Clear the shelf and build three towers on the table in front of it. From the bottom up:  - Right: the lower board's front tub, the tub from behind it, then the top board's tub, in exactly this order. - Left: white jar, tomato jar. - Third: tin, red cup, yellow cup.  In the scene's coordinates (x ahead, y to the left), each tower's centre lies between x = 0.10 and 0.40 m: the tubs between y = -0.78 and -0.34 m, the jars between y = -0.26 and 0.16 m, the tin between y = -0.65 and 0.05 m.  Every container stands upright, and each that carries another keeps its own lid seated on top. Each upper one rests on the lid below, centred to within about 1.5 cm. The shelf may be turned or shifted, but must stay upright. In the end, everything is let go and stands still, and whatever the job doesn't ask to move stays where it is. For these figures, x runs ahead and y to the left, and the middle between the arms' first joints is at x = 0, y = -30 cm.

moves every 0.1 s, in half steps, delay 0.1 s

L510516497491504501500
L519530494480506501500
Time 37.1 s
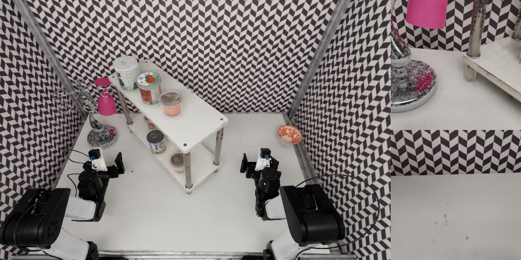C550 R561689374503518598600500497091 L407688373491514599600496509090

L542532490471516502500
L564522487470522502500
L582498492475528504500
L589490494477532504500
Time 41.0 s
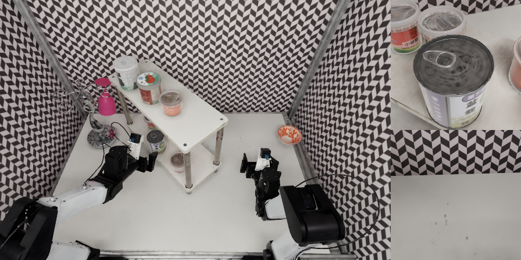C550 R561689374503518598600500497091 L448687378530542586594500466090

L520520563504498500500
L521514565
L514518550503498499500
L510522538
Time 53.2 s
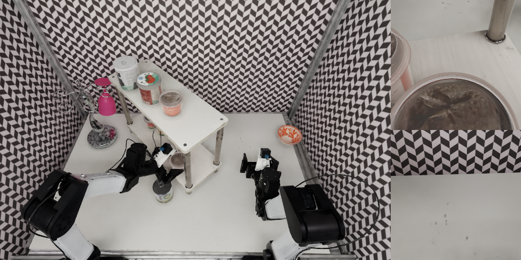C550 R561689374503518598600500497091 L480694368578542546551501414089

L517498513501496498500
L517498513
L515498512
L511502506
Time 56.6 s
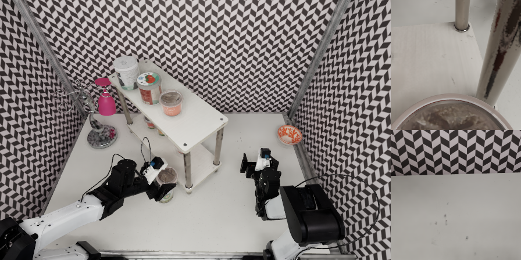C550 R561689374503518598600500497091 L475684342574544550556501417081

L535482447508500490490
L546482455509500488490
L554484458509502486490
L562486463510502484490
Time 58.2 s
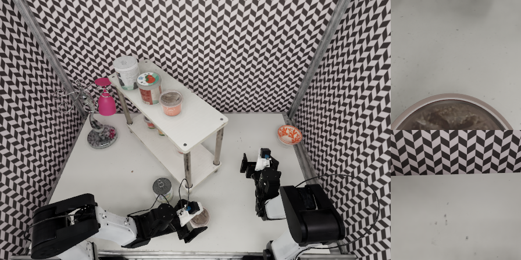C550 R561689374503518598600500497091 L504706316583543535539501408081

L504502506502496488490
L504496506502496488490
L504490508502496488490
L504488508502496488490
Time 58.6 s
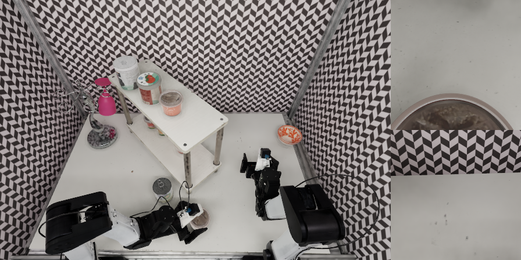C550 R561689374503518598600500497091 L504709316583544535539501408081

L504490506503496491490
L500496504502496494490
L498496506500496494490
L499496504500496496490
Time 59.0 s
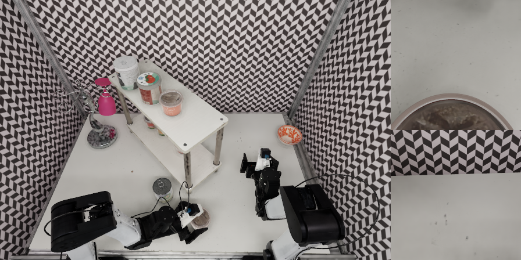C550 R561689374503518598600500497091 L505709316583542536539501408081

L499496504
L497496503
L497496503
L497496503
L497496503
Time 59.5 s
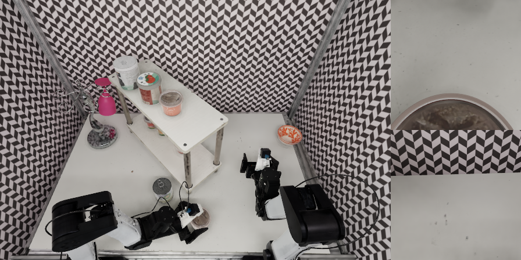C550 R561689374503518598600500497091 L505709316583542536539501408081

L499496504
L499496502
L501496503
L501496503
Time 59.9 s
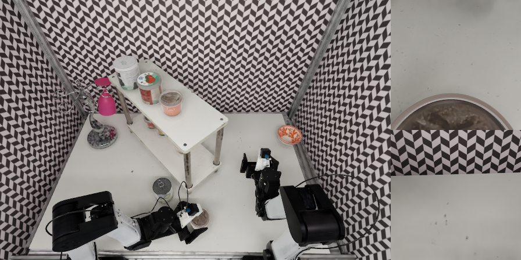C550 R561689374503518598600500497091 L504709316583542536540500408081

L502496501
L502496501
hold
L502496501501500498514
L502496501501500498510
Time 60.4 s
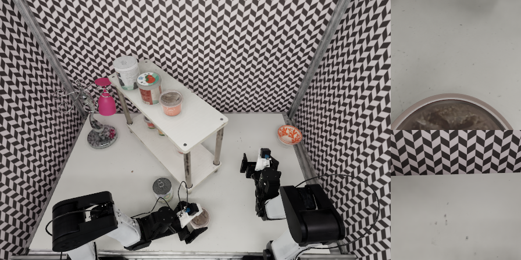C550 R561689374503518598600500497091 L504709317583541537540500409085

L502496501501500498510
hold
L499504497
L499506497
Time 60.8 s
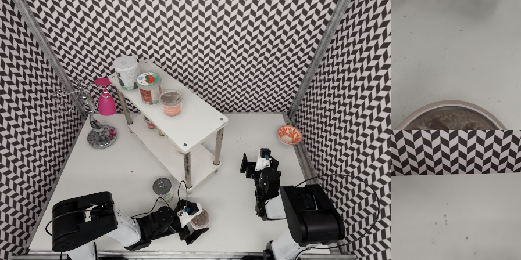C550 R561689374503518598600500497091 L505708317584540537541500409089

L488512493496500511500
L477518487493502519500
L464492482492502521500
L456460480493502519500
L446432502497494509500
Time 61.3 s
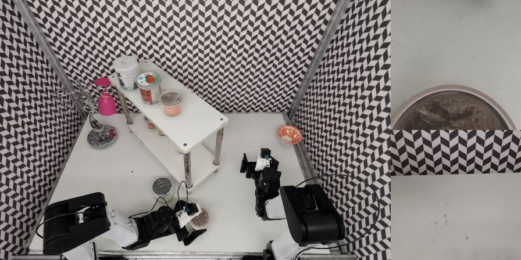C550 R561689374503518598600500497091 L501706315582545536540500409089

L437428522498488506500
L430456540497482508500
L427478554497478509500
L433488556497478508500
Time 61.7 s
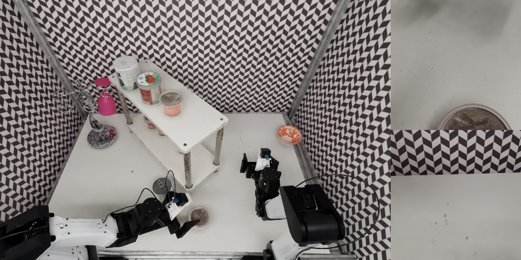C550 R561689374503518598600500497091 L493691321580541545549500413089

L451496540497486508500
L455492541499484504500
L453490547499484502500
L445482563503478499500
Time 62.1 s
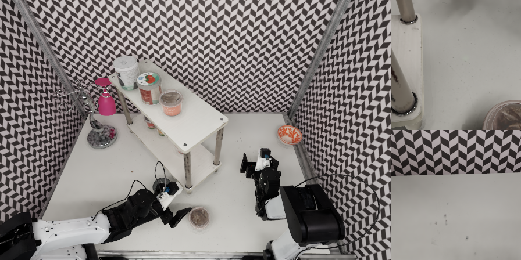C550 R561689374503518598600500497091 L485691330573543553559500419089

L460480545503484499500
L466480547503486499500
L465480555503484499500
L455474575503478499500
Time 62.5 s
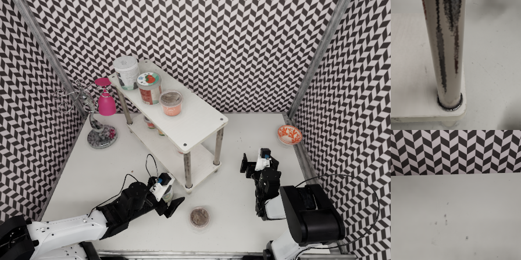C550 R561689374503518598600500497091 L477690340565542563570500428089

L470474557504484500500
L482478560504486500500
L484484567502486501500
L478480588502480501500
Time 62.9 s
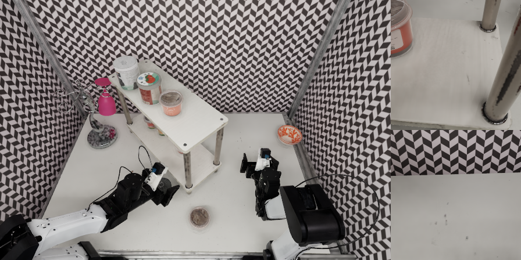C550 R561689374503518598600500497091 L472689350558543569577500436089

L486474567505486498500
L497472565507490498500
L503476563505490498500
L504476570504488500500
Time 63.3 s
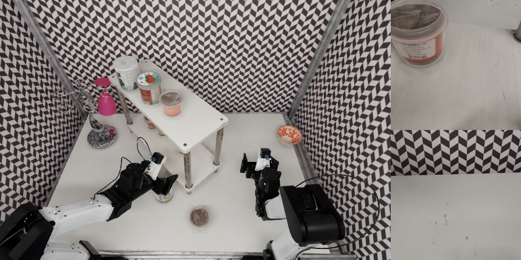C550 R561689374503518598600500497091 L471689358554544572580500440089

L503474561505490498500
L503474550505492498500
L501478545505494498500
L502480541505494498500
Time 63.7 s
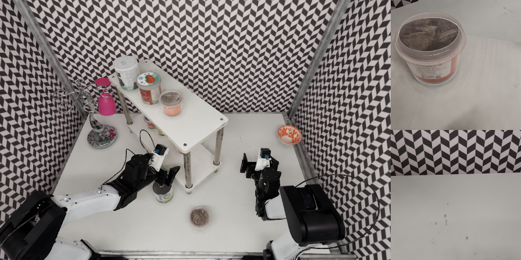C550 R561689374503518598600500497091 L472687365551543574582500443089

L501482537505494498500
L500480534505494498500
L500480530503494497500
L499478532503494497500
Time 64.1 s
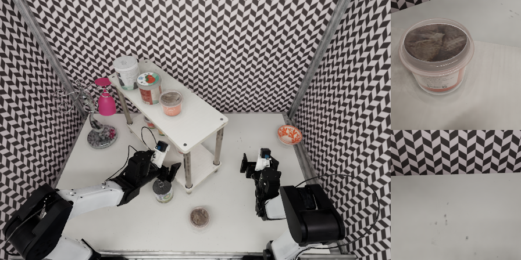C550 R561689374503518598600500497091 L473687369550543575583500445089

L500480530503496497500
L499484527
L499486521
L498486516
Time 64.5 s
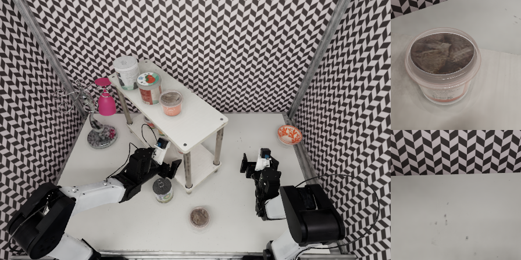C550 R561689374503518598600500497091 L473687371549543576584500446089

L499484515
L500486513
L500486513
L498486512
L498490510
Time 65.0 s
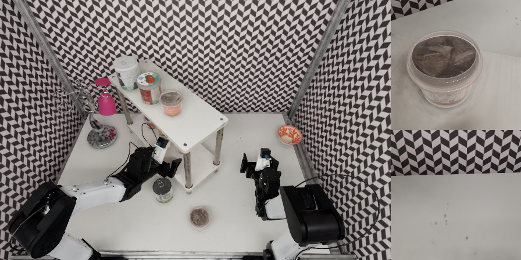C550 R561689374503518598600500497091 L473685372549541577584500446089

L498494506
hold
hold
hold
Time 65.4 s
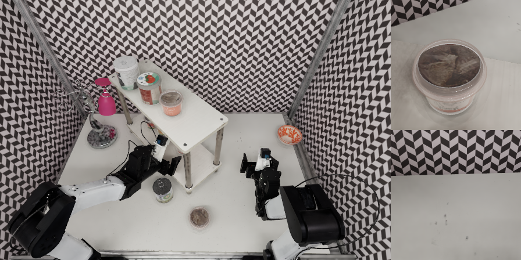C550 R561689374503518598600500497091 L473684373549541577585500447089

hold
hold
hold
hold
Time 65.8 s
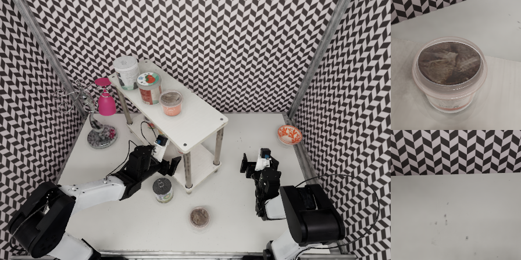C550 R561689374503518598600500497091 L473685373548541577585500447089

L505502508502500501500
L510504519504500500500
L524518539
L533528555503500499500
L528518546
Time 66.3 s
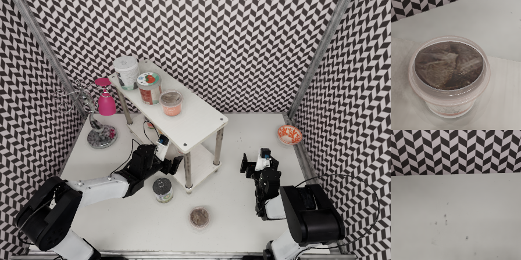C550 R561689374503518598600500497091 L476690379548544576585500447089

L526510546
L525500543506500496500
L530500547505500498500
L523502536
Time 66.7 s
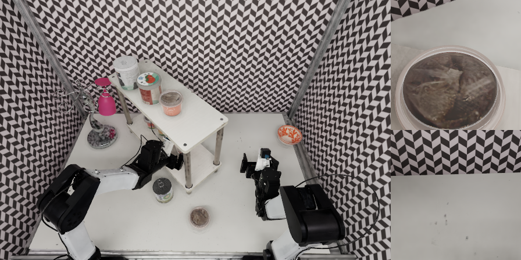C550 R561689374503518598600500497091 L480692385548543577585500447089

L520504527
L516504521
L514506520
L513508516
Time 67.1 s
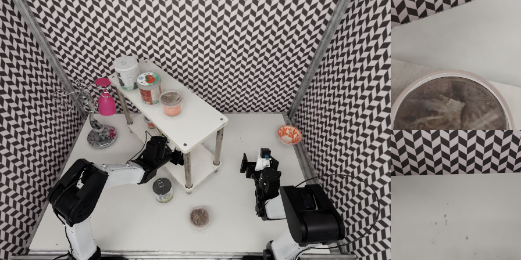C550 R561689374503518598600500497091 L483692390548542577585500447089

L512508515
L509508510
L509508510
L509508510
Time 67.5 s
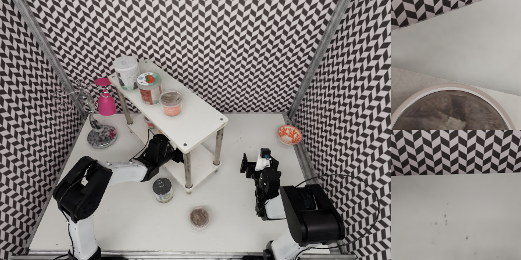C550 R561689374503518598600500497091 L484693392548542577585500447089

L507506509
L505508504
L503508499
L501508498
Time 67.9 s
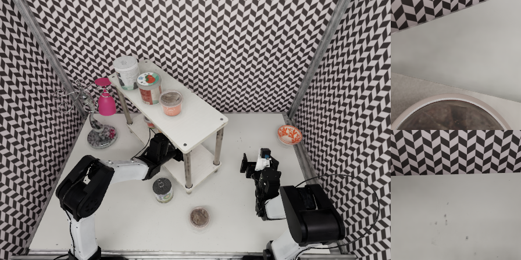C550 R561689374503518598600500497091 L485693393548541577585500447089

L501508498
L501508498
L501508498
L501506498
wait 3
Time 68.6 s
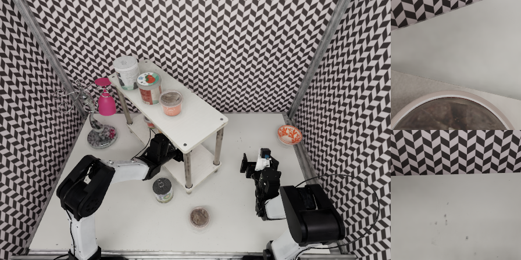C550 R561689374503518598600500497091 L485694393548542577585500447089

L501500498500500500460
L501500498500500500460
L501502498500500500460
L501500498500500500460
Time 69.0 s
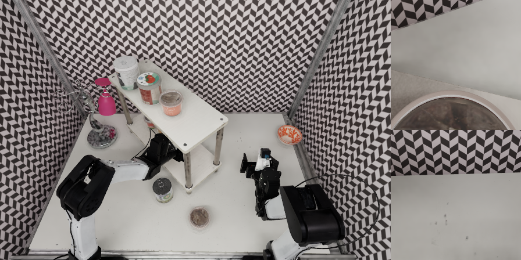C550 R561689374503518598600500497091 L485694393548542577585500447081

L501502498500500500460
L496496492497500501490
L490492486495500502490
L480470463
L470446442
L463436420497502501490
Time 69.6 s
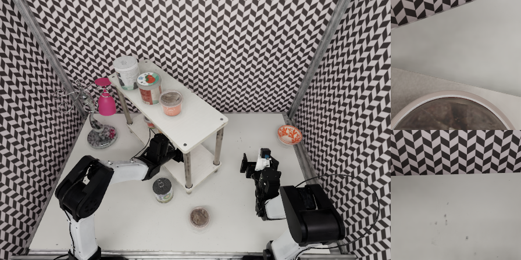C550 R561689374503518598600500497091 L483693390547545576585500447081

L466430417503504499490
L472434415506506496490
L484454439505504498490
L482464438505506498490
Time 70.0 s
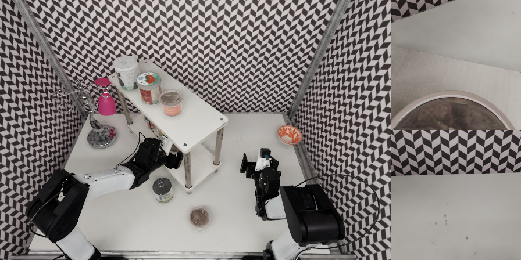C550 R561689374503518598600500497091 L477685378548546575584500446081

L481470431505506498490
L475474412503508499490
L484466434505506498490
L489466436506508496490
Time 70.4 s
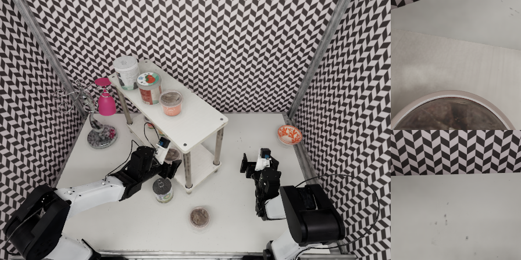C550 R561689374503518598600500497091 L474684367550547573582500443081

L488474429505508498490
L482484410503512499490
L487480431503510499490
L496476435505512498490
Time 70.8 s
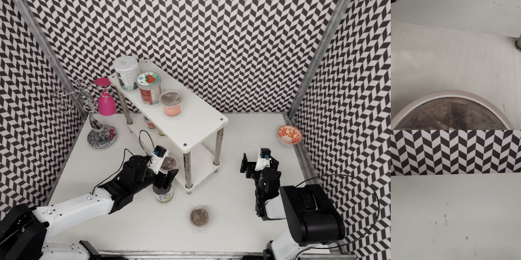C550 R561689374503518598600500497091 L471682355553547571580500440081

L506480426505516498490
L509484405505520498490
L523478408506524496490
L536472419507526494490
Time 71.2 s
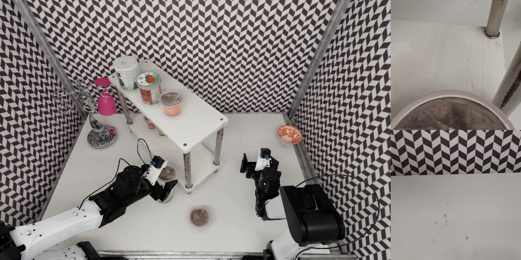C550 R561689374503518598600500497091 L474680343561545565573500432081

L544476427507526494490
L550484433506526496490
L557484438507526494490
L566482443507526492490
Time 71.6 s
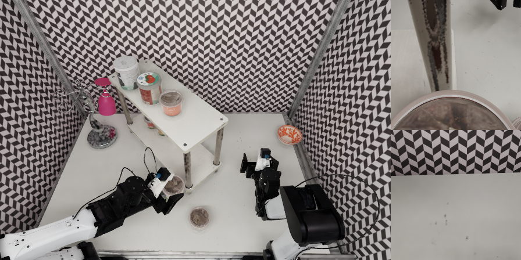C550 R561689374503518598600500497091 L483679331571544555561500421081

L572486450507524492490
L579484454508524490490
L581474459509522486490
L561458478511514483490
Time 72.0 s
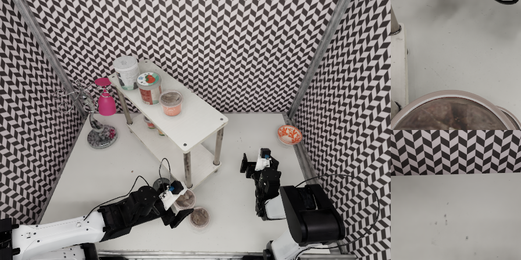C550 R561689374503518598600500497091 L493685321577548543548500413081

L559464483511512481490
L556476487509510480490
L557490483509512482490
L543496488508508484490
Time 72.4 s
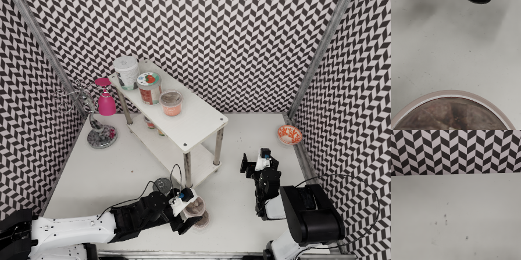C550 R561689374503518598600500497091 L501688317580547537542500409081

L527492497508504484490
L515492499508502484490
L509498499507502488490
L507500498506502489490
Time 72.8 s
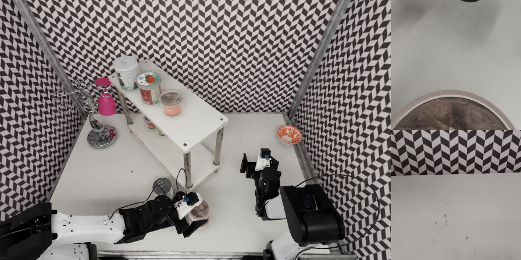C550 R561689374503518598600500497091 L503691317582544537541500409081

L507496498505502491490
L505494498505502493490
L503496497505502493490
L501500496504502495490
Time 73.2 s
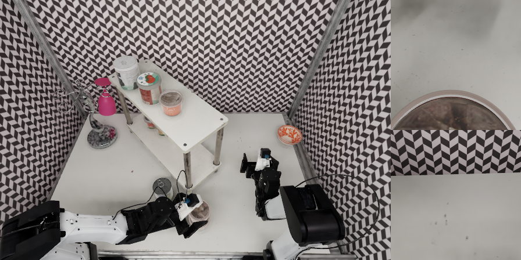C550 R561689374503518598600500497091 L503693317582544537541500409081

L500500496
L500496496
L500496496
L500496496
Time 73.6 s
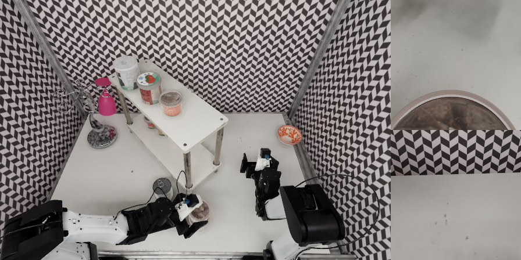C550 R561689374503518598600500497091 L504693317582543537541500409081

L500496496
L500496496
L501496496
L501496498
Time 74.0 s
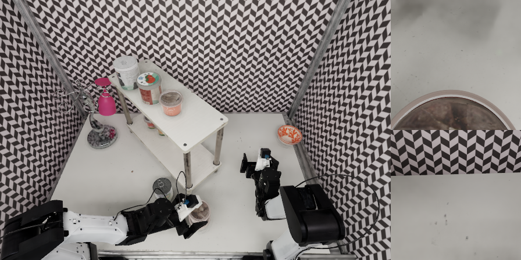C550 R561689374503518598600500497091 L503693317583542537541501409081

hold
hold
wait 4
L500496500499500497514
L500496500499500497510
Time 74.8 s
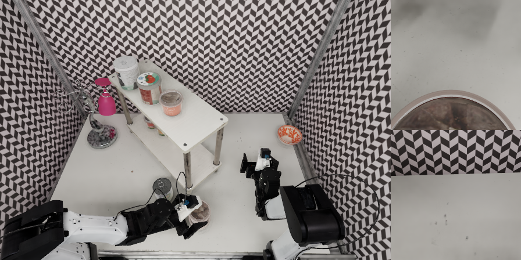C550 R561689374503518598600500497091 L503693317583542537541501409081

L500496500499500497510
hold
hold
L498504499
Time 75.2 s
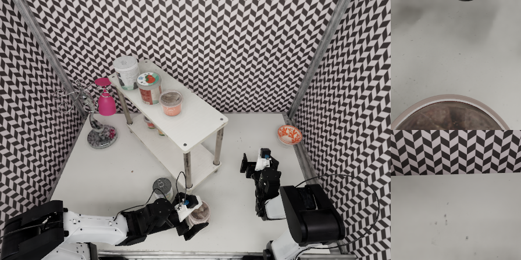C550 R561689374503518598600500497091 L504693316583541537540501408089

L487508495495498509500
L478512490492498516500
L467488486491500518500
L464466482492502516500
L463438497497502509500
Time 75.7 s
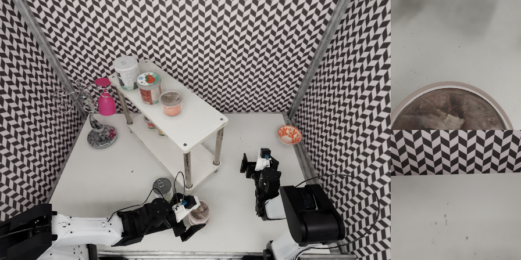C550 R561689374503518598600500497091 L500690315582545536540501408089

L463422514499502502500
L456440537500500500490
L450462554502496501490
L455478554502498501494
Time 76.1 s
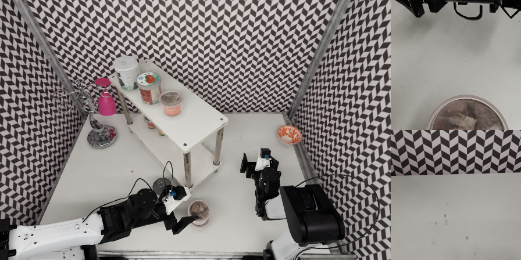C550 R561689374503518598600500497091 L492677321582541539543500410080

L460486558503498499488
L461484560506498496488
L461486567506496496493
L478486543506500496500
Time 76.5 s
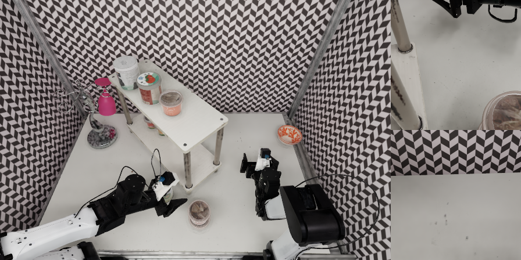C550 R561689374503518598600500497091 L484676331580539544548500412069

L478490543508500496500
L474496552507498498500
L461502571507492498500
L474502554504496500500
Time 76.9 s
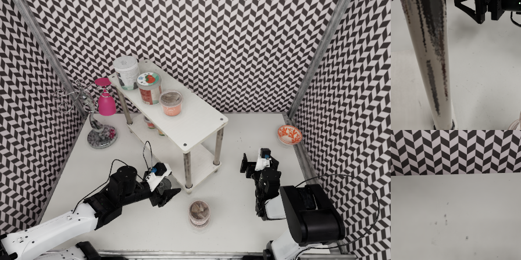C550 R561689374503518598600500497091 L478676340579537549553501415069

L477500551504498500500
L475500557505498498500
L462500575507494498500
L474494559507496498500
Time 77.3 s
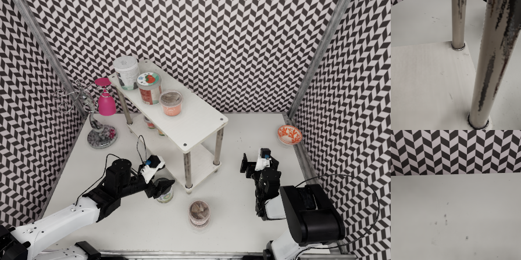C550 R561689374503518598600500497091 L471679348576538553557500418069

L476488559509498499500
L475490563509498499500
L462498580507496498500
L472500560
